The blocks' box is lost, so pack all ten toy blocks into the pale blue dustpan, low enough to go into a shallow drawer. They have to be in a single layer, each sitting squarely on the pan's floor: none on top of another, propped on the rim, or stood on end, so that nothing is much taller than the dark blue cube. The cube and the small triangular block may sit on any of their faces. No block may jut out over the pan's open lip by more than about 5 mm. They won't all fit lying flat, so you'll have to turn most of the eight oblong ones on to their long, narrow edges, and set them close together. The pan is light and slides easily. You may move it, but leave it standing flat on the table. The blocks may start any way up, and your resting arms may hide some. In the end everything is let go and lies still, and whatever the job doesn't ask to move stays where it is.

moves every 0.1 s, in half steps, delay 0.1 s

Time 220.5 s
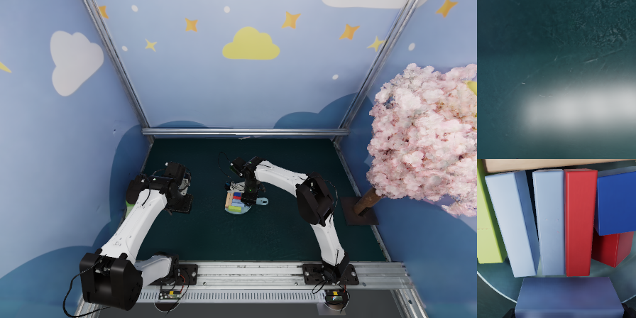C550 R511704361497600504526497597059 L448684337504599517599499483049

R493518498
R492516499
R493514501
R493514501
R494512502
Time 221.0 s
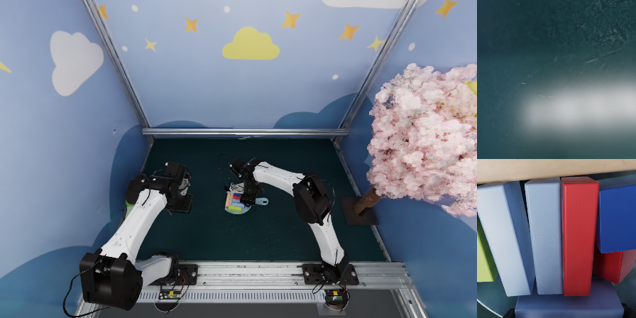C550 R510708361497600503526498597059 L448684337504599517599499483049

R494510502
R494506502
R496504501
R496502501
R496502501
R496502501
R496502501
R496502501
R496502501
R496502501
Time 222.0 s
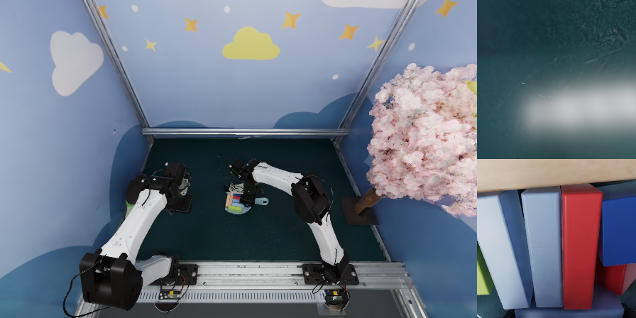C550 R510709362497600503526498597059 L448684337504599517599499483049

R497502500
hold
hold
hold
R499502499500498500514
R499502499500498500505
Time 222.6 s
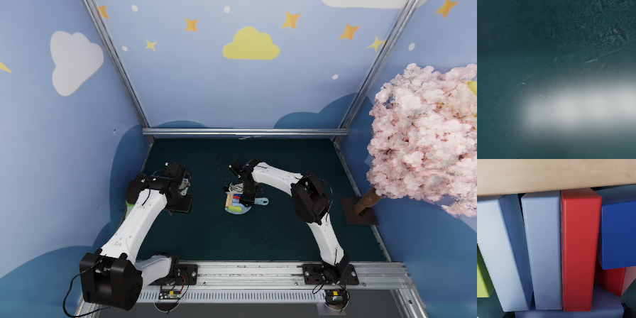C550 R510709362497600503526498597061 L448684337504599517599499483049

hold
R501494501
R503490503
R503490503
R503492503
R504486502
R506480500
R504470499
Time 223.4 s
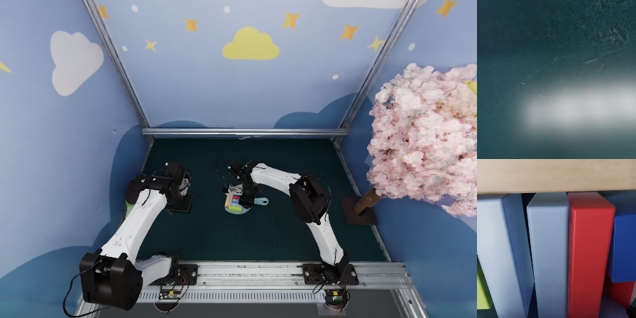C550 R509710361497600503524498597064 L448684337504599517599499483049

R506460498
R504440499
R503424500
R503410500
R506404498
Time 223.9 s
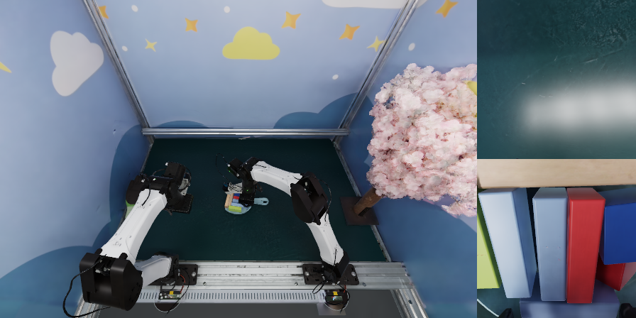C550 R509705362498600502524498597064 L448684337504599517599499483049

R507414493502502511500
R509426492504502523500
R508432491508500539500
R502436496512500550500
R490444504514500552500
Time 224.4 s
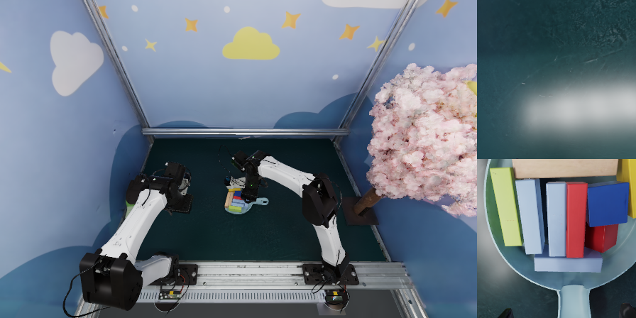C550 R511693360485599504525500597064 L448684337504599517599499483049

R478452511515500548500
R474466513512498535500
R478478511507498523500
R484482509505498514500
R491482505504500510500
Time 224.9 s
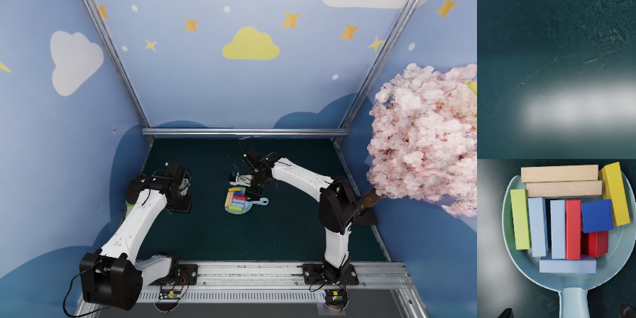C550 R510689360469595508525500597064 L448684337504599517599499483049

R497484503504502507500
R497486503504502507500
R500486503502502506500
R500486503
R500490500
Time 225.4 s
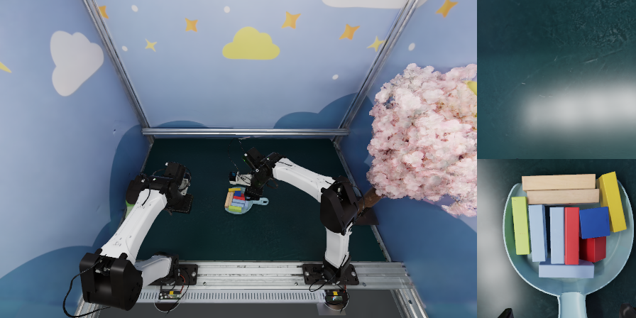C550 R509687361466594509525499597064 L448684337504599517599499483049

R500494500
hold
hold
hold
hold
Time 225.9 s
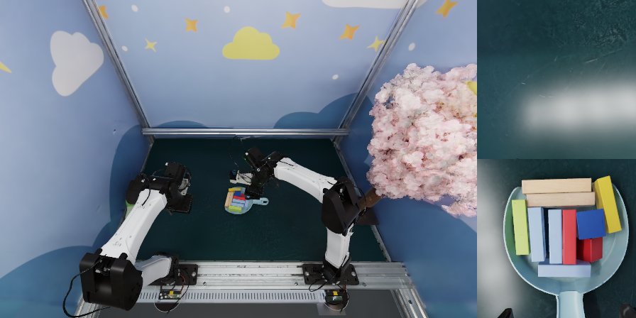C550 R509686361465593510525499597064 L448684337504599517599499483049

hold
hold
hold
hold
hold
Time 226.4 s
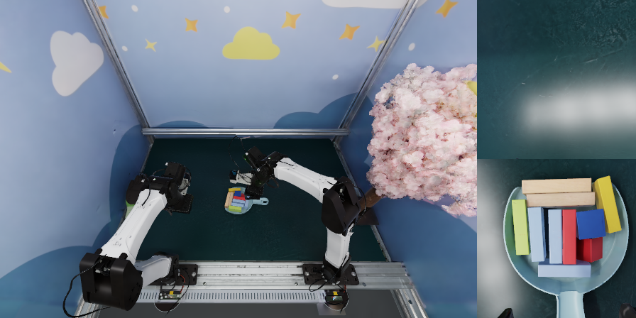C550 R509686361465593510525499597064 L448684337504599517599499483049

hold
hold
hold
hold
hold
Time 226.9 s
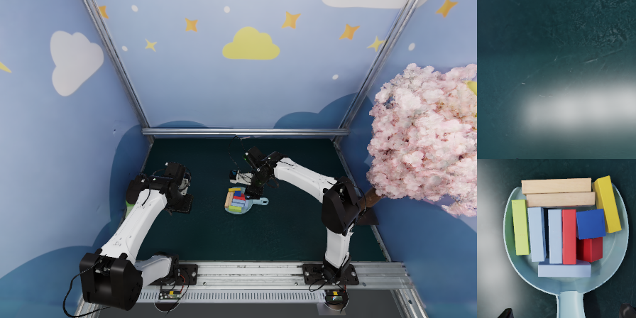C550 R509686361465593510525499597064 L448684337504599517599499483049

done
